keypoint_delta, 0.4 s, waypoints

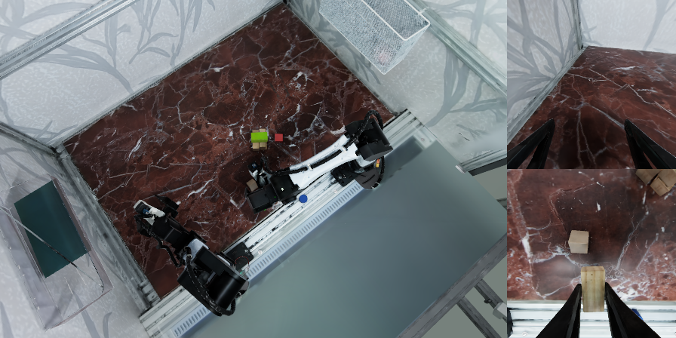R 49 1009 195, -17 97 19, 77 1 64, 28. L -359 994 132, -74 40 54, 59 0 81, 92. Camera 1064, 0 96 26, 100 0 0

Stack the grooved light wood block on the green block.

R495437568505501487473501487 L500500500
